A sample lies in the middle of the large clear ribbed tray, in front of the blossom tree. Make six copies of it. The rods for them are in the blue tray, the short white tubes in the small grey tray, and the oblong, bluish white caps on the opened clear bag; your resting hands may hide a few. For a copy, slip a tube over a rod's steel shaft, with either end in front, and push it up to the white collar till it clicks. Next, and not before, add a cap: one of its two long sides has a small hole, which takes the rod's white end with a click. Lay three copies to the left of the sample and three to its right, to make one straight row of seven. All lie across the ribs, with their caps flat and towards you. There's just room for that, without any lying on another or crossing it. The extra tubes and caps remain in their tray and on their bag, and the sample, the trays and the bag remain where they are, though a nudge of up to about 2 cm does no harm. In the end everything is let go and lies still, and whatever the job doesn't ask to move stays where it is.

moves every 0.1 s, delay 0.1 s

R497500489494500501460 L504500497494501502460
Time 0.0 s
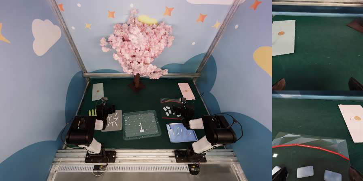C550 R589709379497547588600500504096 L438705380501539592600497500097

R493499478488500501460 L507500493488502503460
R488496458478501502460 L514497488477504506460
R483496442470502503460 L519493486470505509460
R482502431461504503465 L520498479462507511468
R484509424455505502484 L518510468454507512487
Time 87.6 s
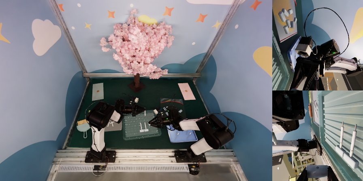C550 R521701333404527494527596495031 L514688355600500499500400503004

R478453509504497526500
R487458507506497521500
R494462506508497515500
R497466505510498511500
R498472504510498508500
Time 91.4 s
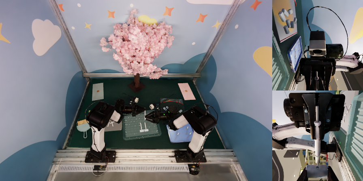C550 R513688339400500492500600497031 L514688355600500499500400503004

R500500503500503500500
R500500506500505500500
R499500507500505500500
R500500509500506500500
R500500511500507500500
R500500512500508500500
R500500511500508500500
R500500510500507500500
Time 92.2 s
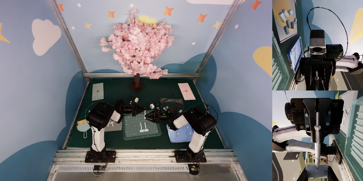C550 R513688340400500495500600497031 L514688356600500499500400503004

R500500509500506500500
R500500508500506500500
R500500508500506500500
R500500508500506500500
R500500507500505500500
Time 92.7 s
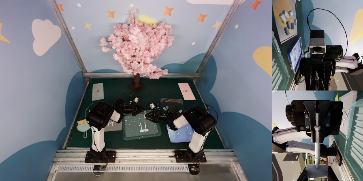C550 R513688341400500497500600497031 L513688356600500500500400503004

R500500505500504500500 L500500498
hold
hold
hold
L500500498
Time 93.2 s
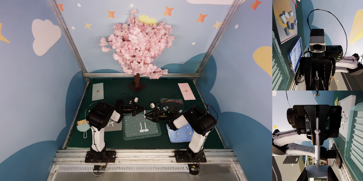C550 R513688342400500500500600497031 L513688356600500500500400503004

L500500498
hold
R502500501500500500516
R504499501500500500516
R513499499500500500511
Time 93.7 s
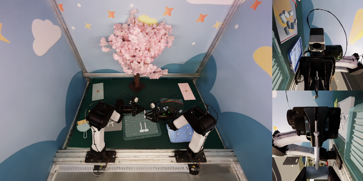C550 R513688344400500503500600497040 L513688356600500499500400503004

R522499494500496500500
R536498489501494500500 L499500504
R544494486502492501500 L497500505
R540494481501490495500 L499503503500498507500
R531495477499487488500 L500507501499498514500
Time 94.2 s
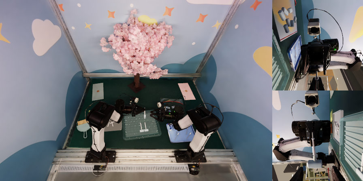C550 R524690348401502513501600493046 L513688355600500497500400503004

R532502472493487476500 L505511495498498526500
R540513470485488466500 L509513491498497536500
R553528467477493457500 L512523486496497544500
R566532459472496448500 L510537480492496552500
R577528451472498441500 L505545477491495558500
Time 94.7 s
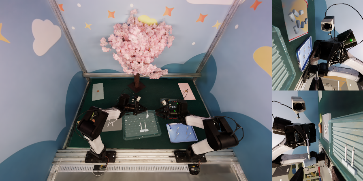C550 R535691351403522513521597493046 L518687354597526499526403500004

R586524444471499435500 L500545475491494561500
R591524436470501431500 L494541475493494561500
R594527430468503429500 L487543477494492560500
R591530428468505431500 L481550480494491561500
R583530432470508436500 L477550481494490561500
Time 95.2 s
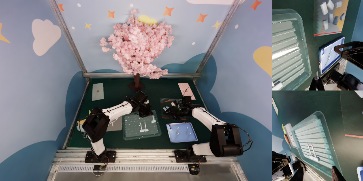C550 R557700347434574516568567472046 L529695347565576500576435503004

R565530446477509449500 L475541485495490555500
R549527462483510459500 L472532488497490550500
R531522474489509470500 L467523491498490541500
R519519480493508478500 L467517493499491535500
R508519486495506488500 L468517494499493525500
